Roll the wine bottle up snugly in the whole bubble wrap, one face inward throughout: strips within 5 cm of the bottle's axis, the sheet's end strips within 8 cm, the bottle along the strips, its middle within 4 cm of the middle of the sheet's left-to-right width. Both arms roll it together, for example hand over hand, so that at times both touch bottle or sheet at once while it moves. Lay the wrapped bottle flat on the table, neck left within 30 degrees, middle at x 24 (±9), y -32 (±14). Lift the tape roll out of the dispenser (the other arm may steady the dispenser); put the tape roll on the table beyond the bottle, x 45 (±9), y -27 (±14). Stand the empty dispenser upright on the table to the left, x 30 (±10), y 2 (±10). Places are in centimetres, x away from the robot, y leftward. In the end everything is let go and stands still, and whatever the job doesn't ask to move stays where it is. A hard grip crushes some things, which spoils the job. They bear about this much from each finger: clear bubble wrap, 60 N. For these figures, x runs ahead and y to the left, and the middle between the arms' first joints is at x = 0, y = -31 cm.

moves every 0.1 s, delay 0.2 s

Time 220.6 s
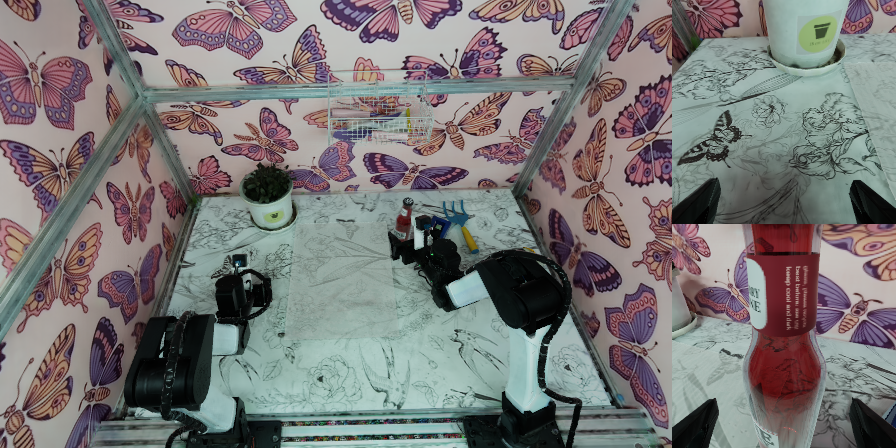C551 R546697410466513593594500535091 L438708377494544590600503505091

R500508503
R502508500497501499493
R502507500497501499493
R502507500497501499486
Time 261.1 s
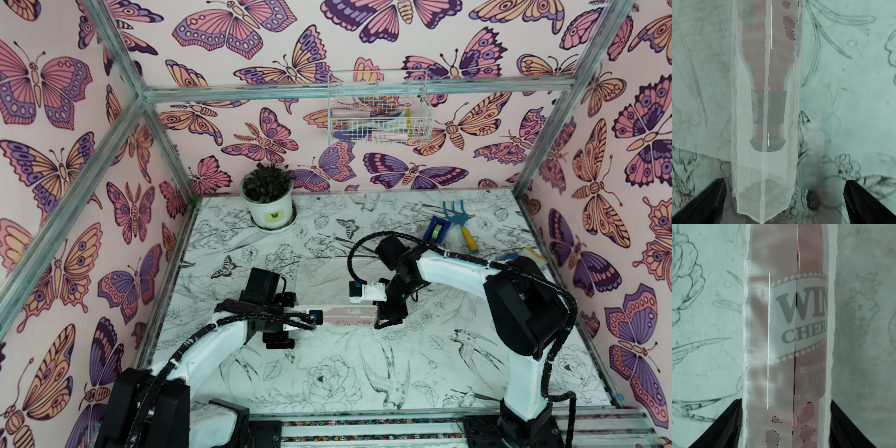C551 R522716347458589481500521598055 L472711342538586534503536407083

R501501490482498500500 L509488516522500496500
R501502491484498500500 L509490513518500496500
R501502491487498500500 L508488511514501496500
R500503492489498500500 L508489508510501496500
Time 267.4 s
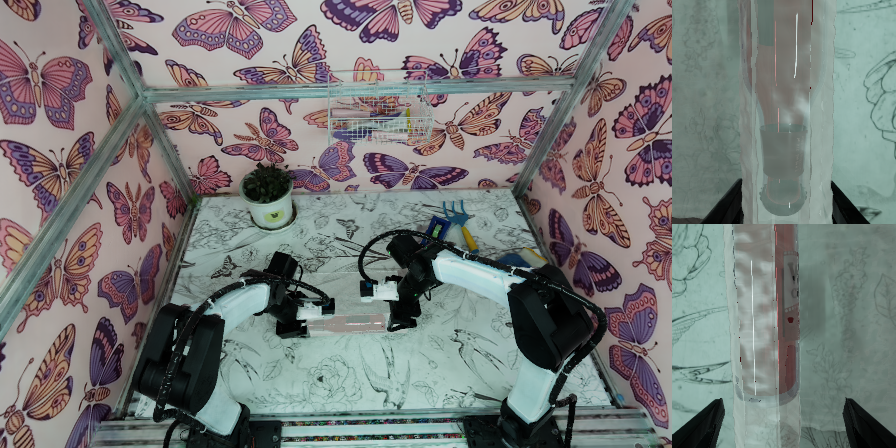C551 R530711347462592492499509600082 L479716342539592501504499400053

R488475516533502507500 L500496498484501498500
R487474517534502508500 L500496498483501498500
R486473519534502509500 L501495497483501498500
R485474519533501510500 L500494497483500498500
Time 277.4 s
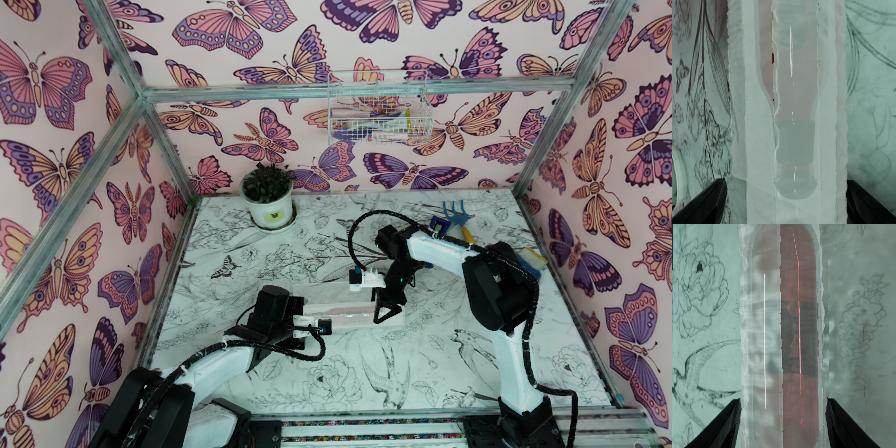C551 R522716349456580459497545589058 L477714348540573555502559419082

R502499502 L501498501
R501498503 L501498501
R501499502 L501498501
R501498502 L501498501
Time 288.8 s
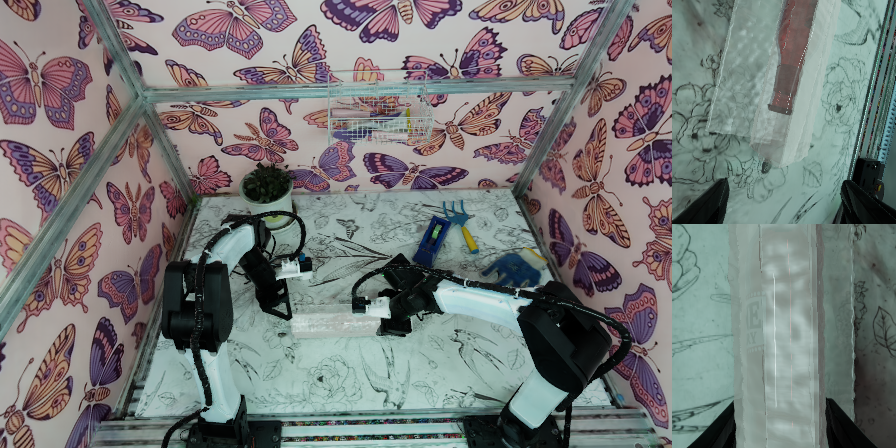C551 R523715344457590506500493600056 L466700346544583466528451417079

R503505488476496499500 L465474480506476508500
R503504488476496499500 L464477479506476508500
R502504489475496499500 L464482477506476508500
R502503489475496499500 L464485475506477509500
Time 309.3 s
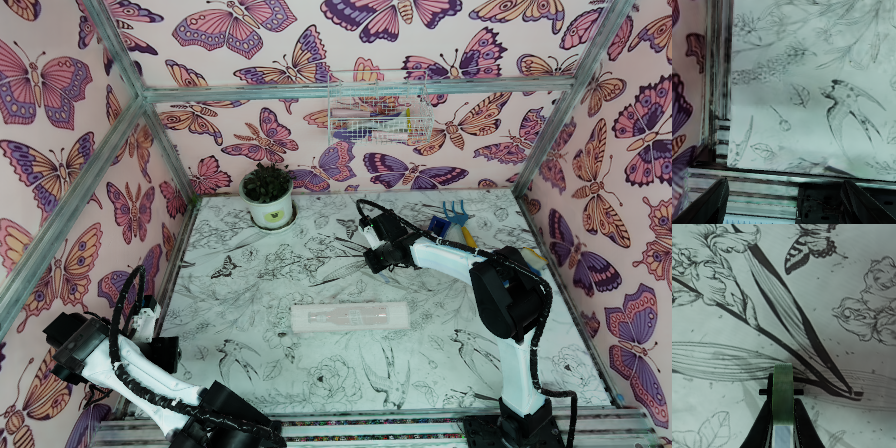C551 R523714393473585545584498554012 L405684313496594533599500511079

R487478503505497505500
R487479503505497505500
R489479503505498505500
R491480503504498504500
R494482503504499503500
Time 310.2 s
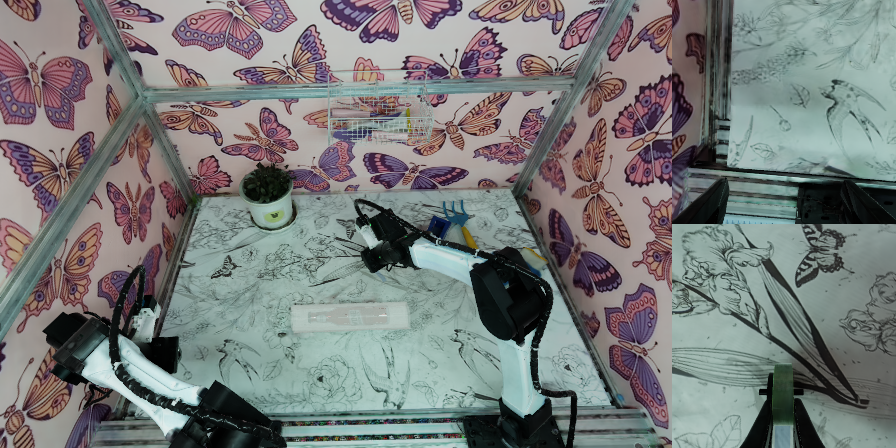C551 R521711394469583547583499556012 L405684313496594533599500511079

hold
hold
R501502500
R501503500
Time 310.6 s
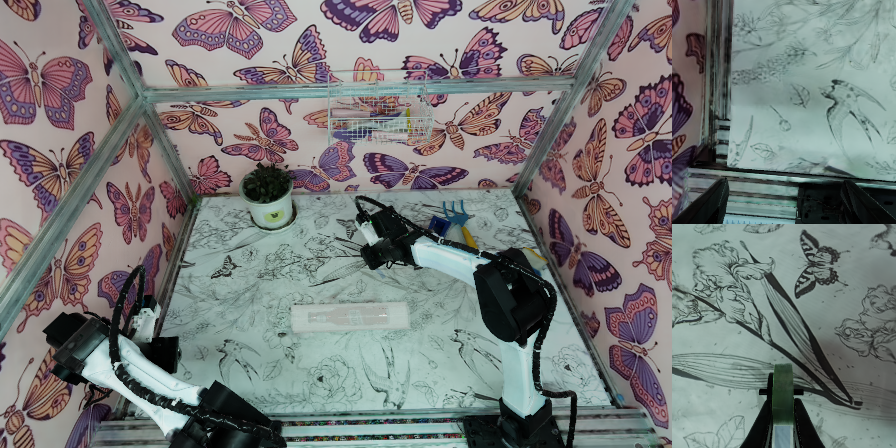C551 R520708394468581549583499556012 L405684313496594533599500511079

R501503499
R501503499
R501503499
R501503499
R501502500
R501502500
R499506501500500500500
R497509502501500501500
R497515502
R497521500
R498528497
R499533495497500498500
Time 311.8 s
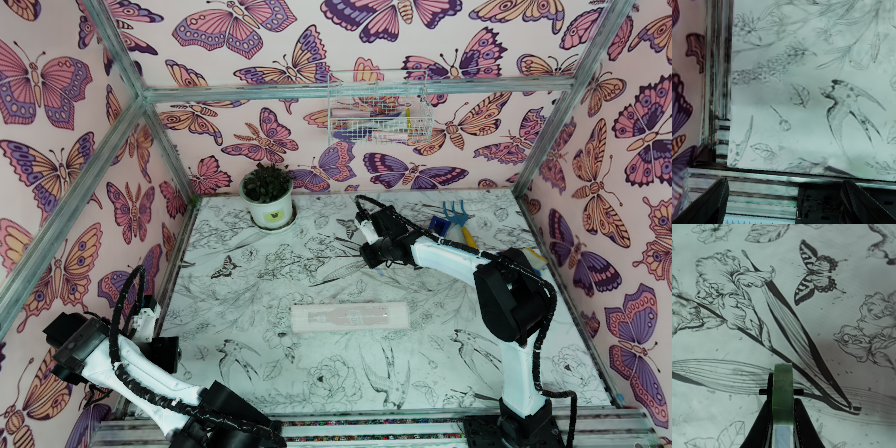C551 R519707396467579551583499556013 L405684313496594533599500511079

R500531495496500498500
R502528494496500498500
R503522495497501498500
R503520495497501498500
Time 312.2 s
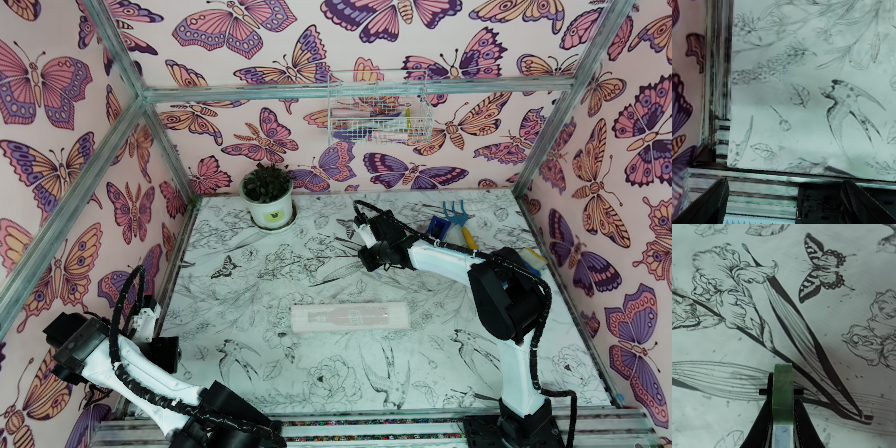C551 R518711396466579550583499556013 L405684313496594533599500511079

R502519495497501498528
R502519495497500498528
R502519495497500498517
R503519495497501498500
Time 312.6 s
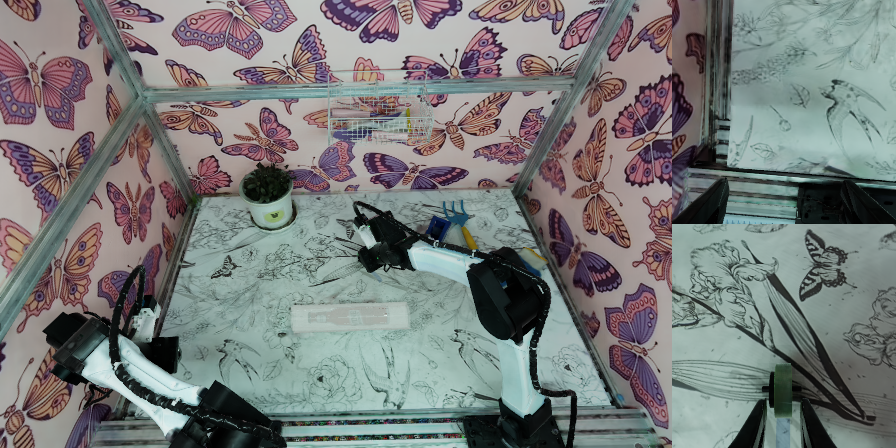C551 R518712395466579550583499556030 L405684313496594533599500511079

R503517495497501498500
R502511496
R505493495497500498500
R510478491495500497500
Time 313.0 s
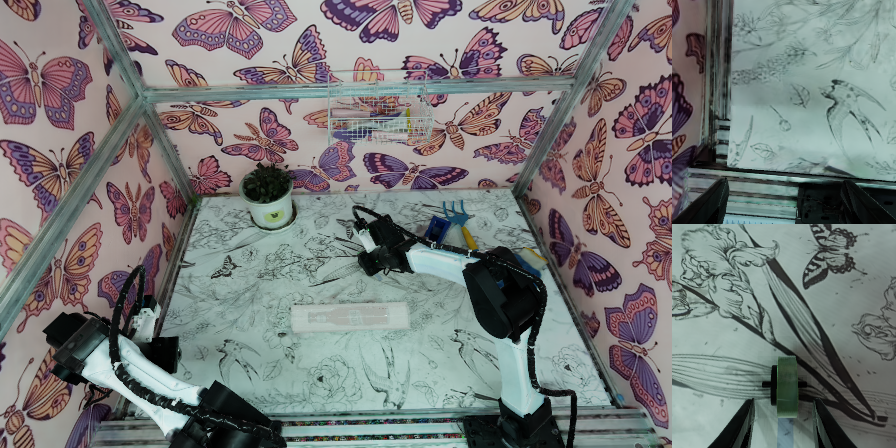C551 R519716394467581548582499557039 L405684313496594533599500511079

R517460496497503498500
R522440505502505501500
R527433514507513503500
R535437521510520504500
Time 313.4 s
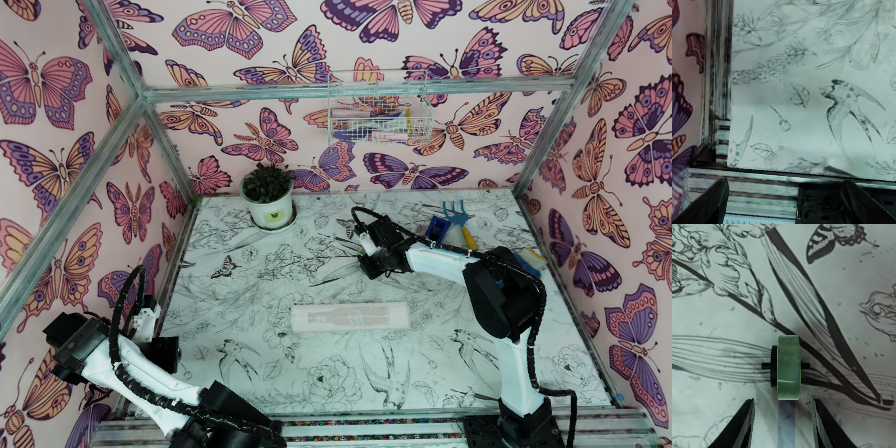C551 R521716391471585543582499557039 L405684313496594533599500511079

R538454520509525503540
R539469516507527502540
R541478512506527501533
R542481510506528501512
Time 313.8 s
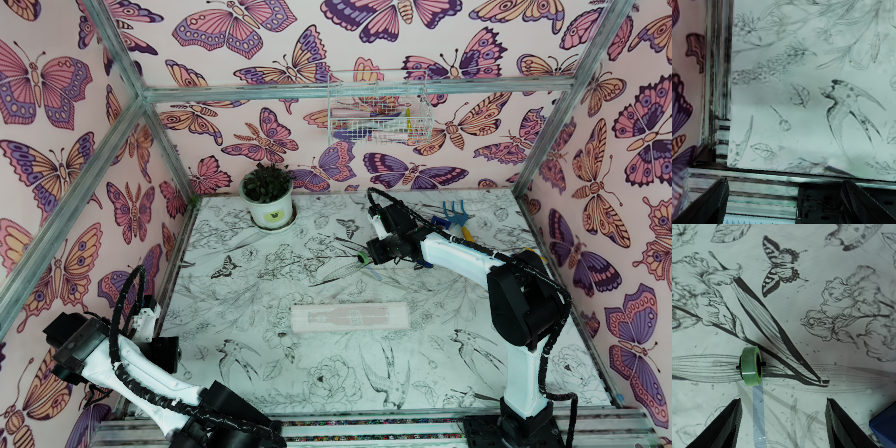C551 R529703396477581554591498542067 L405684313496594533599500511079

R543479511507529501507
R543476513508529501500
R543475513509529501500
R544475511509529501500
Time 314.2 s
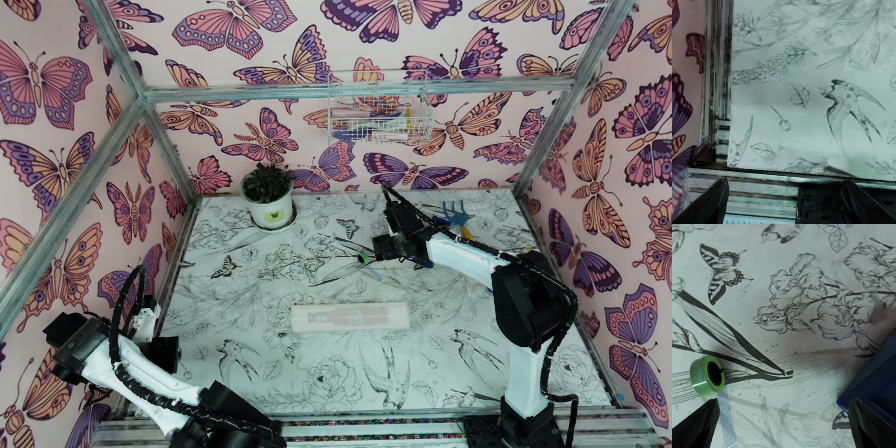C551 R539703399492580559598496519089 L405684313496594533599500511079

R545476510508529501500
R545477509508529501500
R545478508508530500500
R543479509508529500500
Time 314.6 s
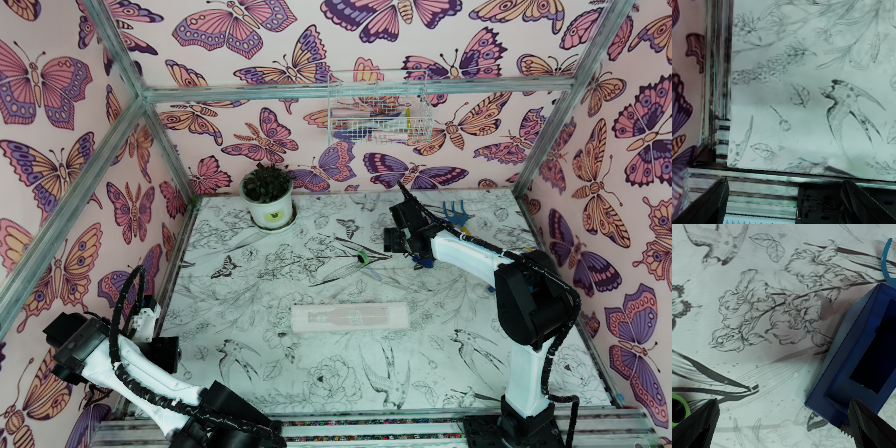C551 R550702402508577563600496493089 L405684313496594533599500511079

R533479508507522500500
R528486508506518500500
R524494507504515499500
R523499506503513499500
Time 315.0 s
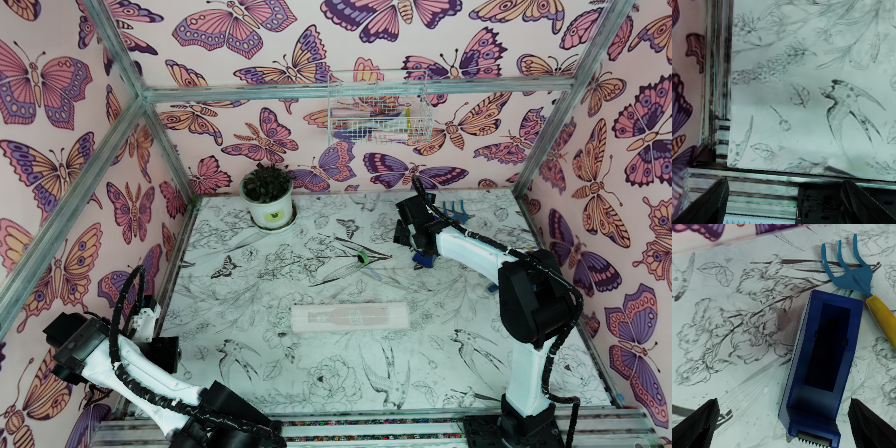C551 R560699404522574564596497471089 L405684313496594533599500511079

R521500507502511499500
R519499506503510499500
R517497506503509499500
R515496507503508499500
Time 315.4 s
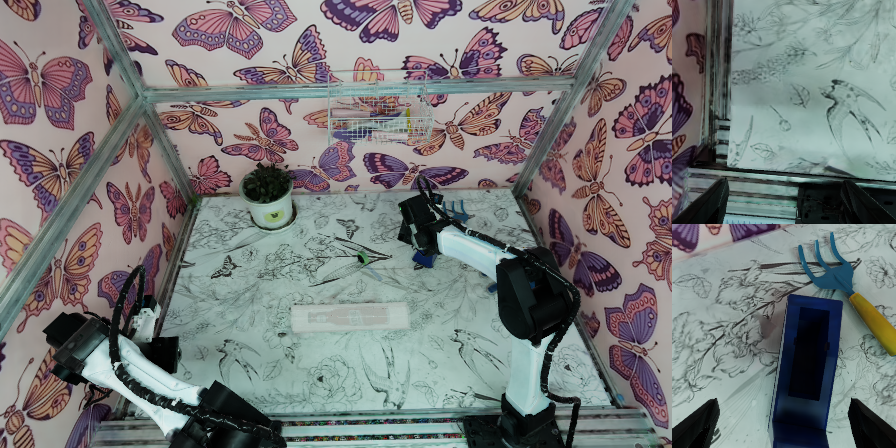C551 R564701405527574562592498461089 L405684313496594533599500511079

R515497507503508499500
R516496507503508498500
R513493507504507499500
R511491507504505499500
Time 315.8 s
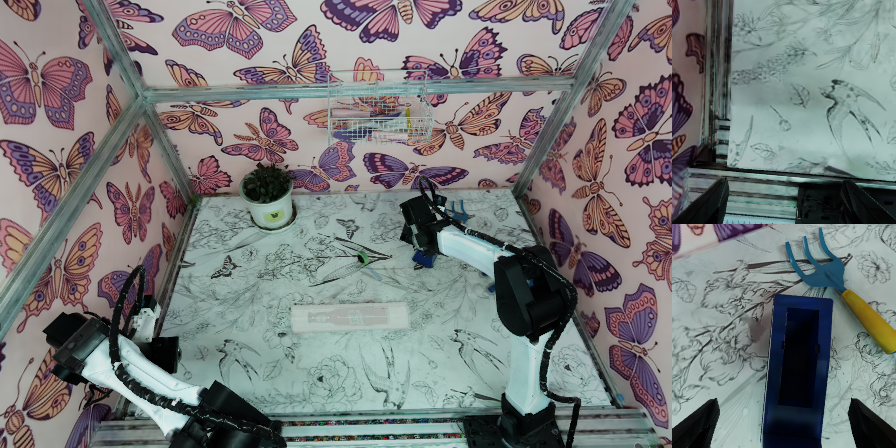C551 R567703406531574560590498457089 L405684313496594533599500511079

R509489506504504499500
R508490506503504499500
R508490505503504498500
R508490504503504498500
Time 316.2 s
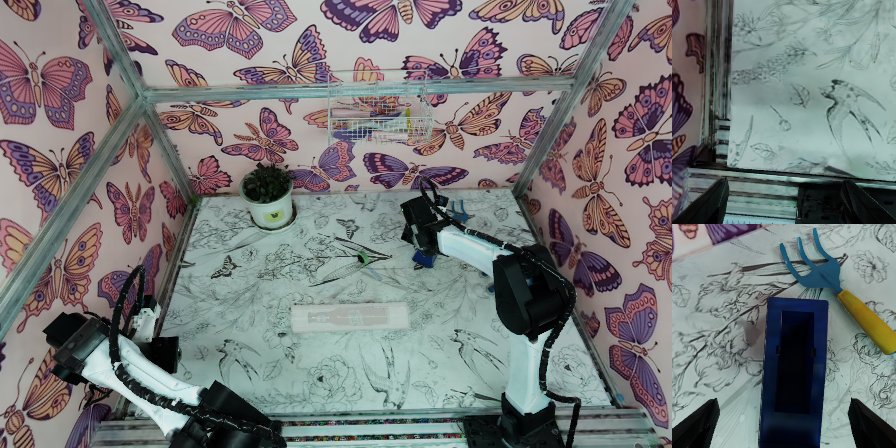C551 R568704406532573560589498455089 L405684313496594533599500511079

R508492503502503498500
R506495502
R503497501
R500498500
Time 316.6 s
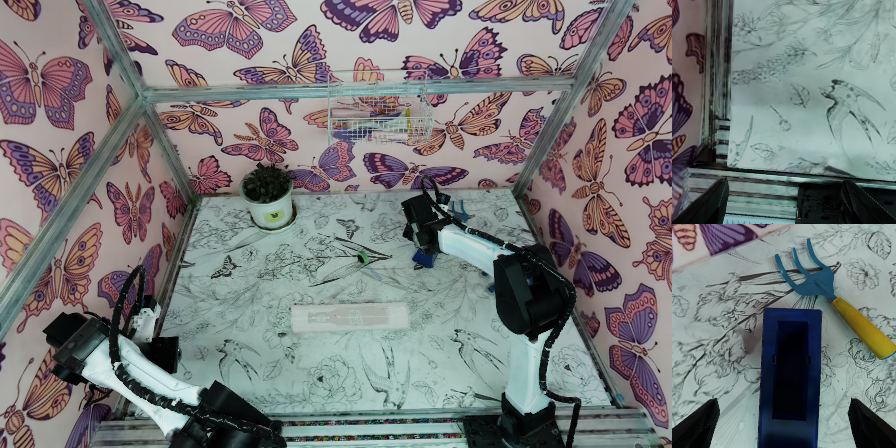C551 R569702407534571561588498453089 L405684313496594533599500511079

hold
R499501498
R499501499
hold
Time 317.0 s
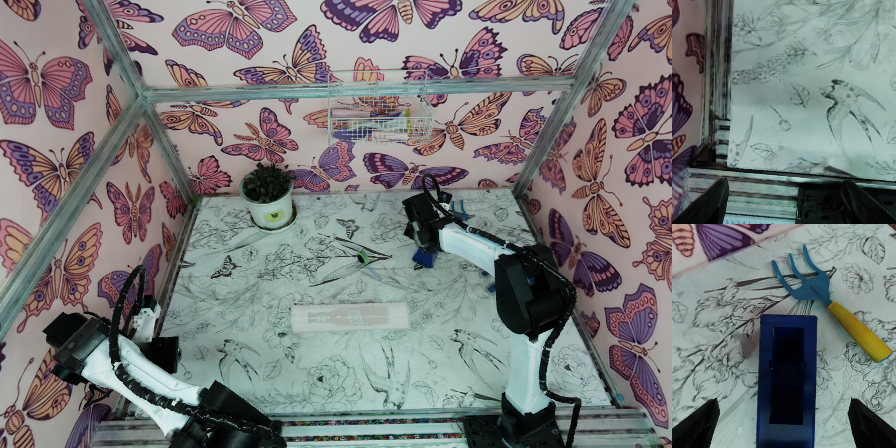C551 R570701408535571561588498452089 L405684313496594533599500511079

hold
R503512504
R508523509
R509529511
R509532510
R505529507
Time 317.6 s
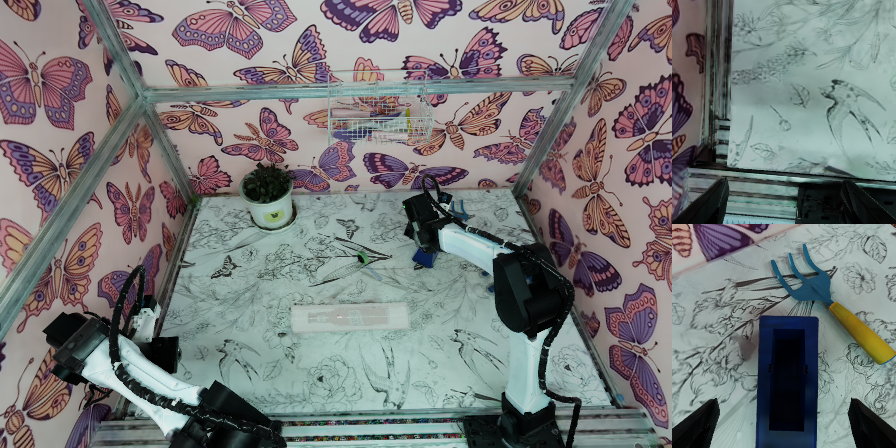C551 R571703409536570561587498451089 L405684313496594533599500511079

R501524507
R499517505
R499513502
R499510500
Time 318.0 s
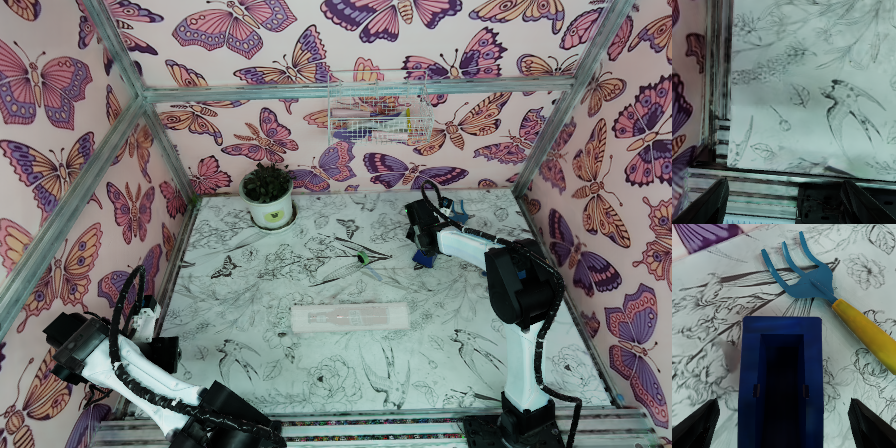C551 R573710412537570561586498450089 L405684313496594533599500511079

R498509499
R498509498498498501491
R499510497498498501491
R499509497498498501482
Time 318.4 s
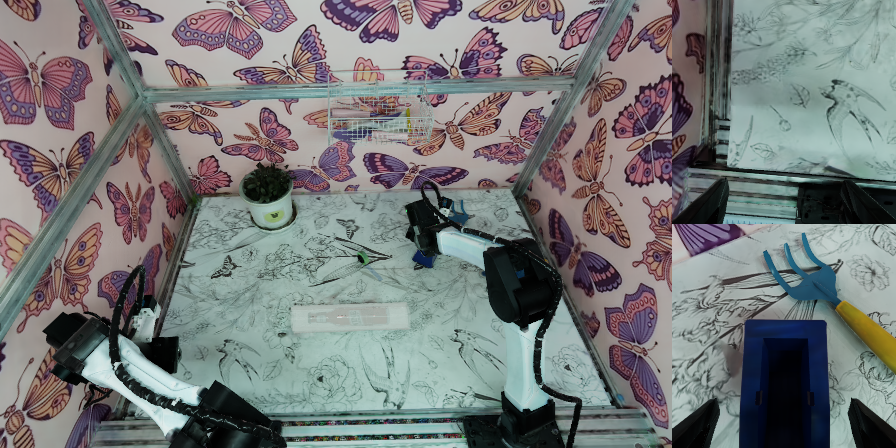C551 R573711413537570562587498450088 L405684313496594533599500511079

R500507498498499501482
R500503500499499501482
R499500501500500500482
R499499501501500501482
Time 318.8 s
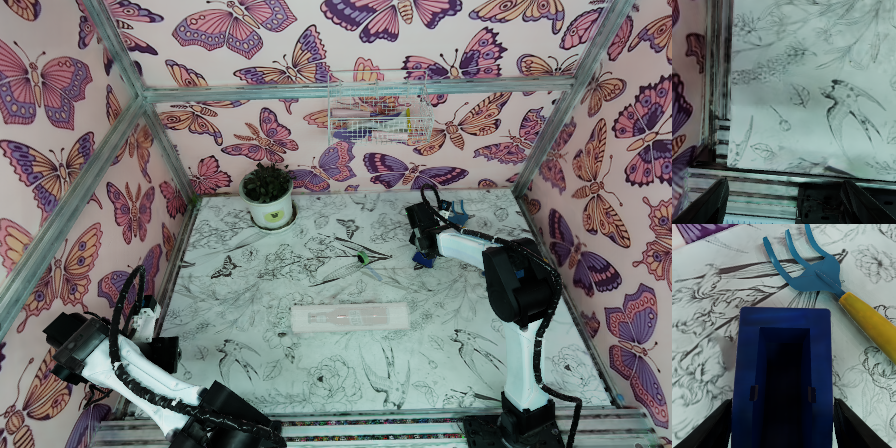C551 R573713412536571561587498451065 L405684313496594533599500511079

R500499501501501500482
R500499501501501501491
R500499501501501501491
R500479501501501501491
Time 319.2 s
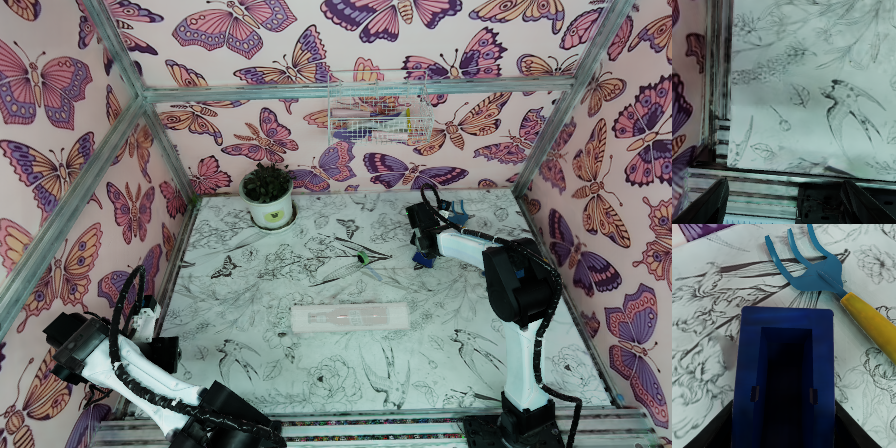C551 R573713412535571561588498452059 L405684313496594533599500511079

R500459501
R500440501
R500421501
R500425505506502500490
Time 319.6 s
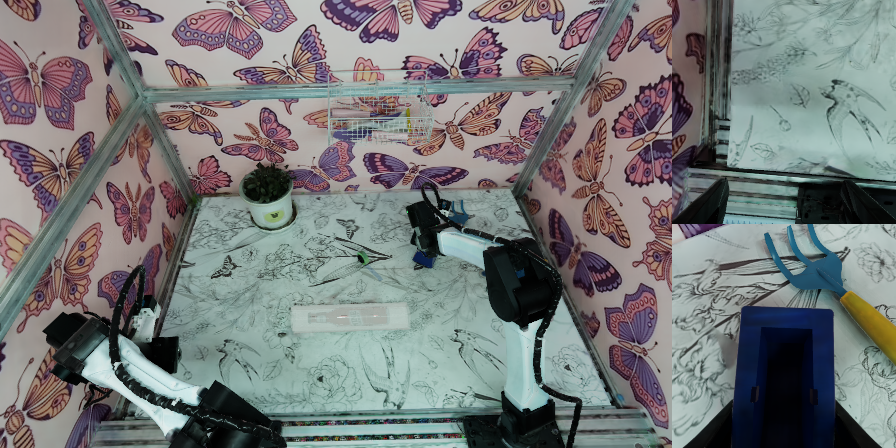C551 R573713411535574558588496453059 L405684313496594533599500511079

R501410508511503501490
R501419509513503501490
R502427508514503501490
R501416508515503502490
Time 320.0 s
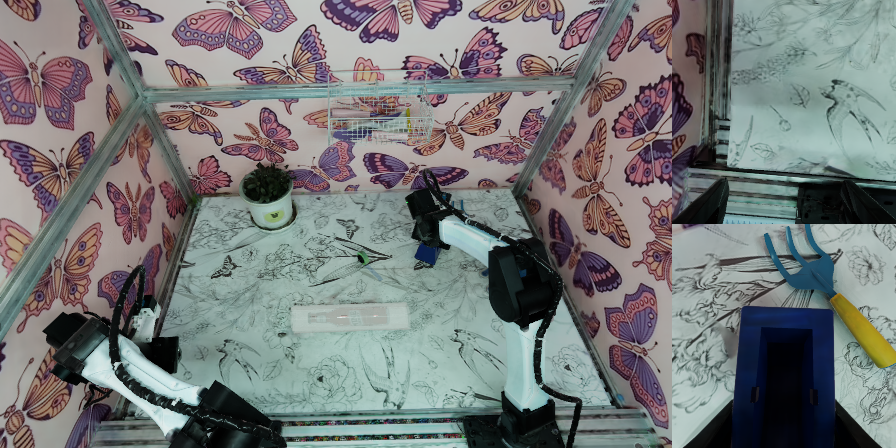C551 R573706410535578552588491454059 L405684313496594533599500511079

R502423508514503502490
R501426510515503502490
R501435510516503502490
R502443507515503501490
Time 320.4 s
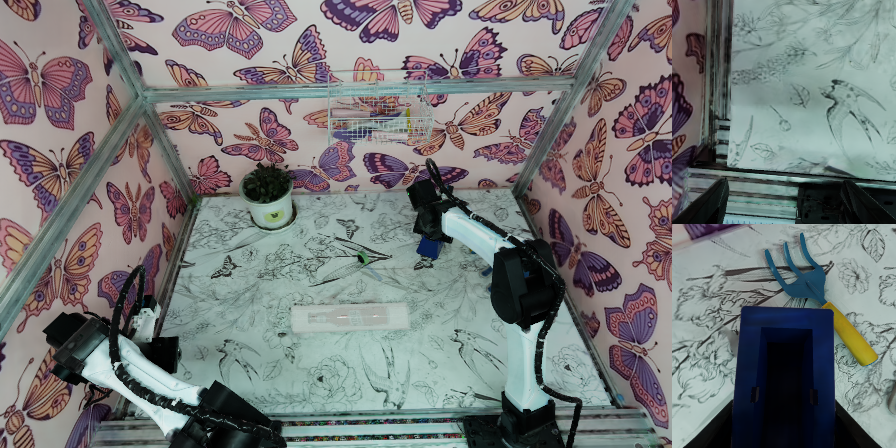C551 R573699410535579551589490455059 L405684313496594533599500511079

R502444507515503501490
R502444509516503502490
R502445509516503502490
R503453509514503501490
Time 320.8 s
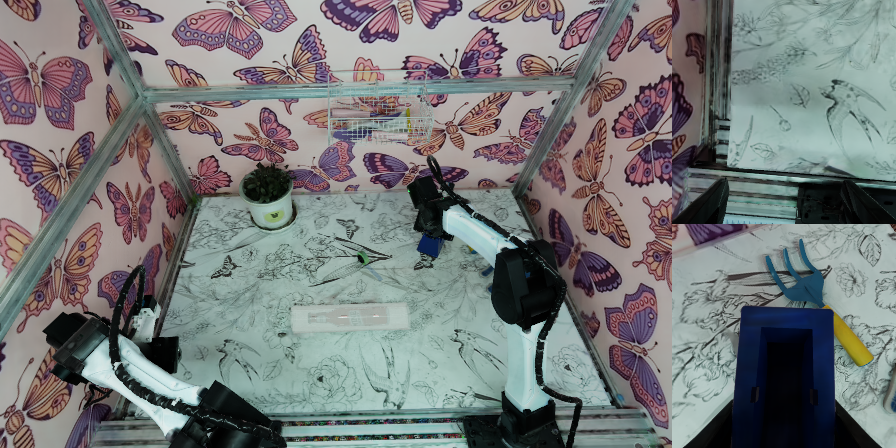C551 R573697410535578551589491454059 L405684313496594533599500511079

R503467507510503500490
R503486505505502499490
R501502502
R500509500
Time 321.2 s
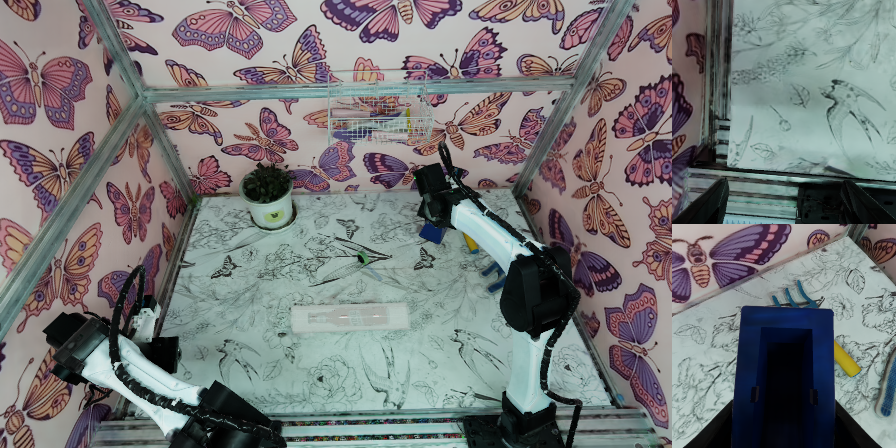C551 R573682412535572560587499452059 L405684313496594533599500511079

R500509500
R500509500
R499509500
R499509500
R499509500
R500509500
R500508500
R500507500
R499506500
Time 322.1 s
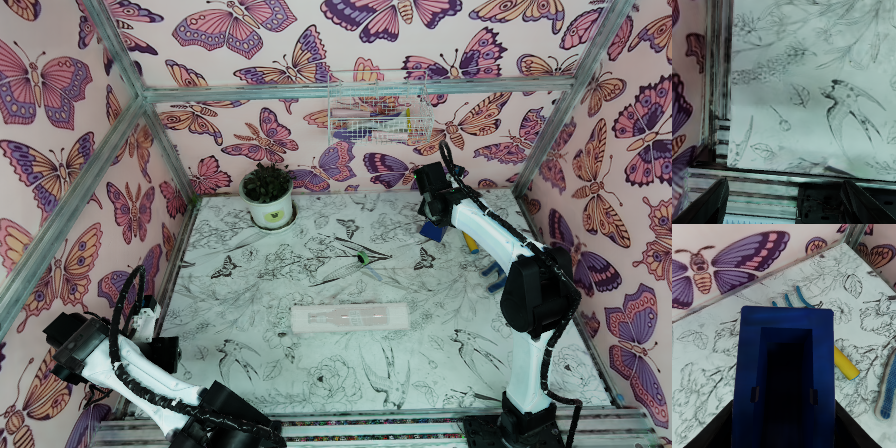C551 R574682412535571561587499451059 L405684313496594533599500511079

R499504500
R499503500
hold
hold
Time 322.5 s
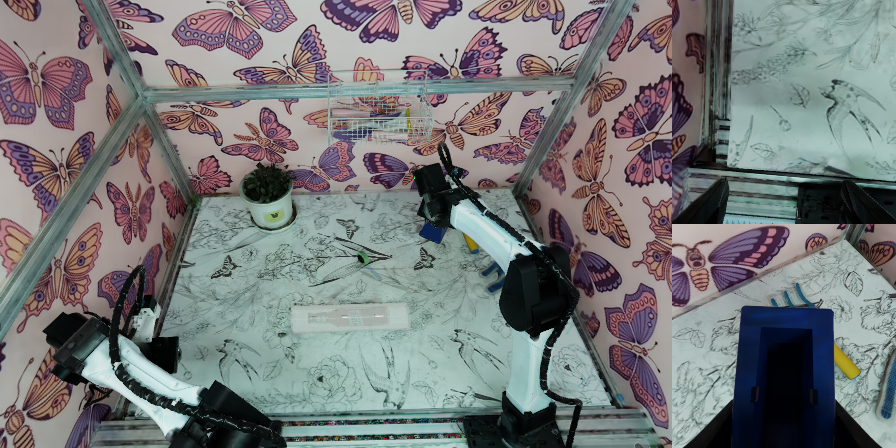C551 R574683412536572560587498451059 L405684313496594533599500511079

hold
R486500493501495500490
R473499486501490500490
R461497480501485501490
R465485483503486502490
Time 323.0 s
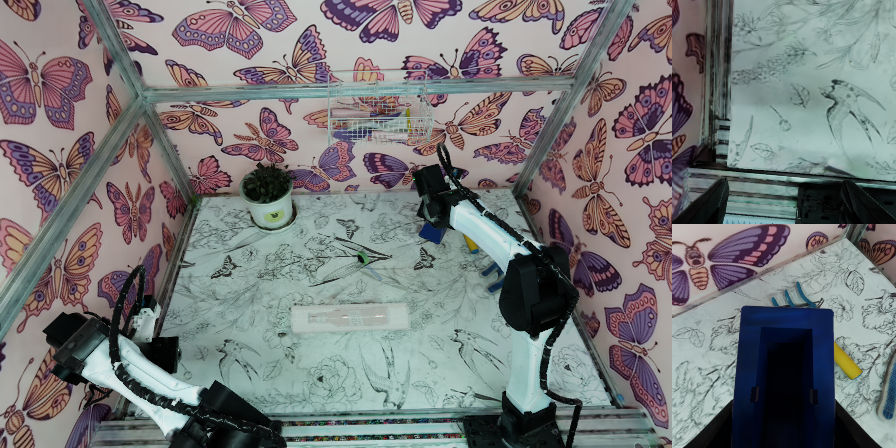C551 R573686412535572560588497452059 L405684313496594533599500511079

R463471485506485504490
R463464487508485505490
R459467483508483505490
R467474486506486504490
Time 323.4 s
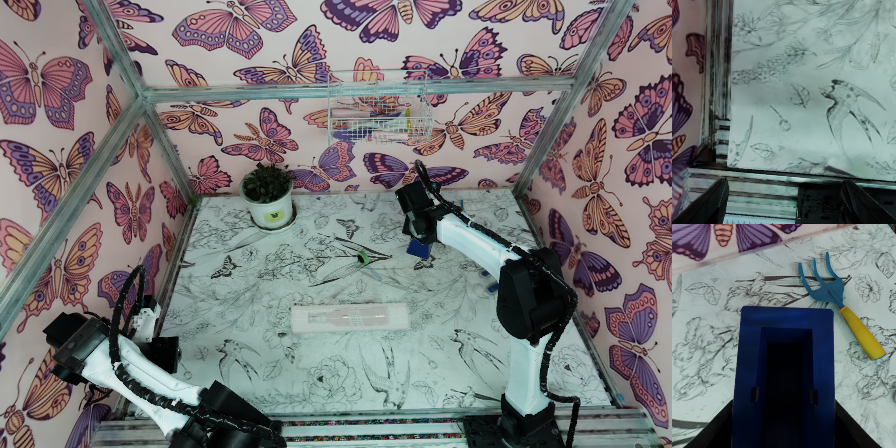C551 R561691406528574561593494465059 L405684313496594533599500511079

R463479484504485504490
R461480483504484504490
R458479480504482504490
R465477483504485505490
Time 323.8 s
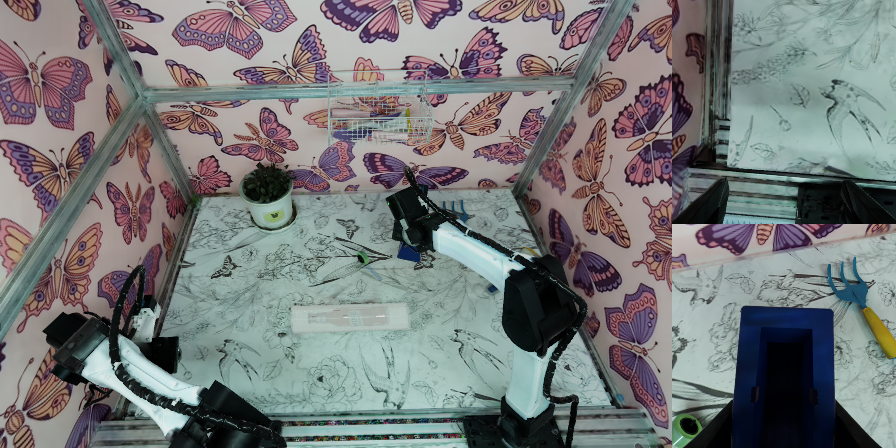C551 R552688401519573566597495477059 L405684313496594533599500511079

R462474484505485506490
R461474484505484506490
R457476480505482506490
R464477483504485506490
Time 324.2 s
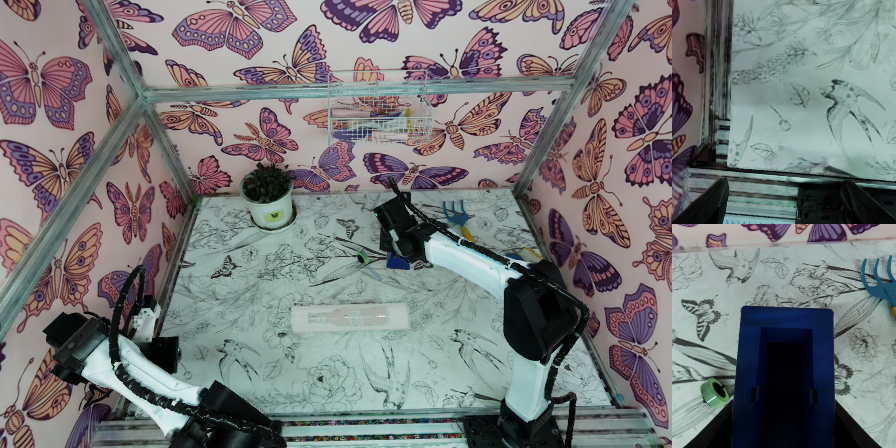C551 R541689395510573568599495491059 L405684313496594533599500511079

R461477483504484506490
R460476483504484506490
R456476480505482506490
R463476483504484507490
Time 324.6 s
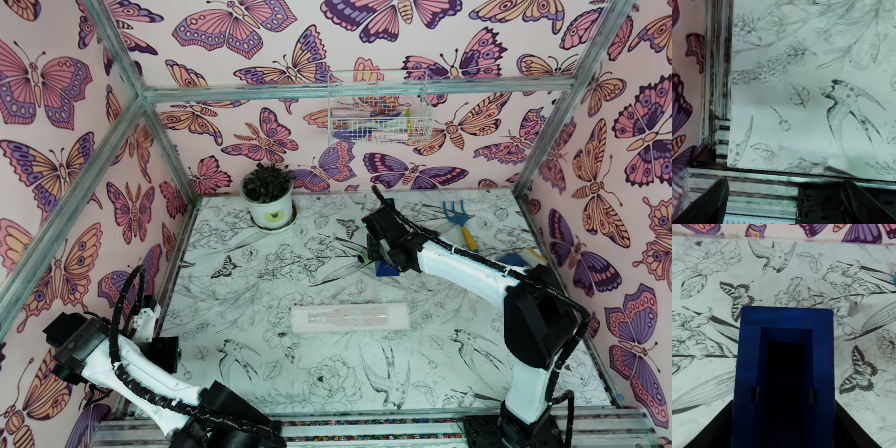C551 R530688390500573569600495505059 L405684313496594533599500511079

R461476482504483507490
R460475482504483507490
R454474479504482507490
R461475483504484507490
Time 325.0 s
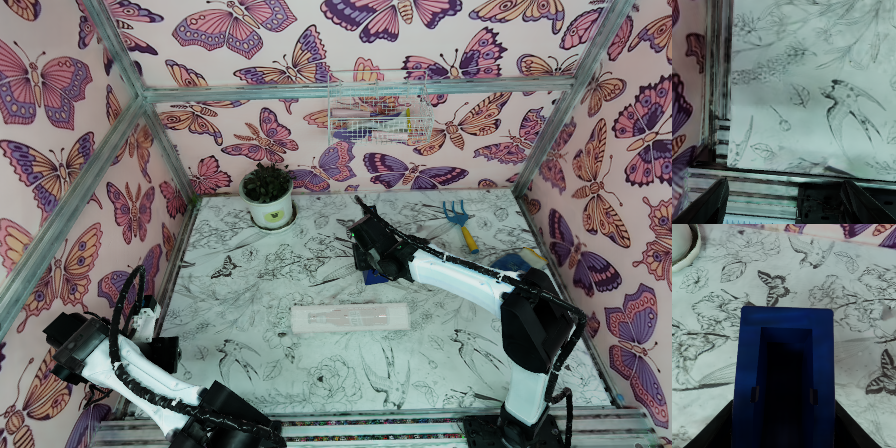C551 R520689384490573568598495520059 L405684313496594533599500511079

R458475482504483508490
R456474483504483508490
R451474481504481508490
R457475485503484508490
